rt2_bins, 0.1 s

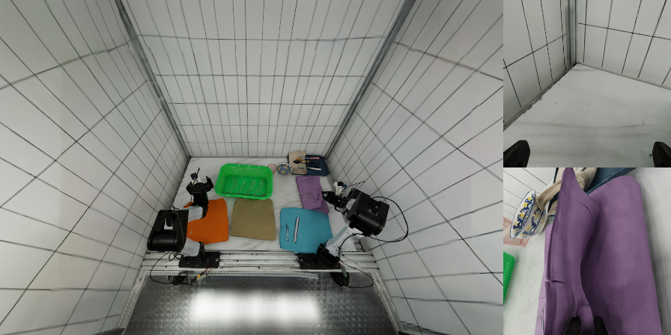R 373 -418 61, 75 46 -48, 1 -73 -68, 10. L 396 366 159, 90 38 -23, 40 -91 6, 92. Camera -130 38 901, 65 1 -76, 1 -100 0

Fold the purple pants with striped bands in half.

0 129 128 129 128 128 127 236 128 128 128 128 128 128 0
